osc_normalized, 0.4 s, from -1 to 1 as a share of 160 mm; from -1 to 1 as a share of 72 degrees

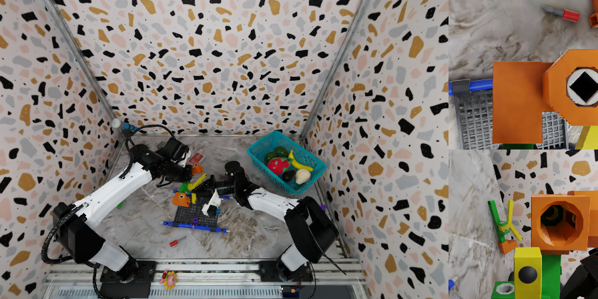R 241 52 208, -6 98 -21, 18 22 96, 10. L 308 86 209, 32 -30 -90, -20 -95 25, 16. Camera -114 -55 889, 64 -1 -76, 0 -100 1

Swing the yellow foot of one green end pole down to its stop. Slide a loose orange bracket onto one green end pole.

[0.000, -0.005, -0.013, 0.013, -0.001, -0.006, 1.00, 0.001, 0.009, -0.010, -0.102, 0.019, 0.008, 1.00]
